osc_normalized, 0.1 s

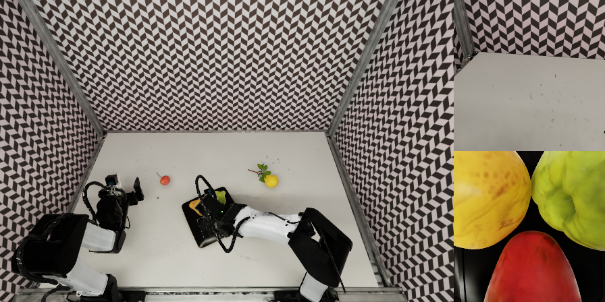R 253 -18 52, 44 19 -88, 42 -91 2, 92. L 373 329 115, 98 16 -14, 16 -99 0, 92. Camera -112 -58 886, 64 0 -77, 0 -100 0

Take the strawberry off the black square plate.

[-0.003, 0.000, 0.005, 0.005, -0.003, 0.001, -1.00, 0.000, 0.000, 0.000, 0.000, 0.000, 0.000, -1.00]
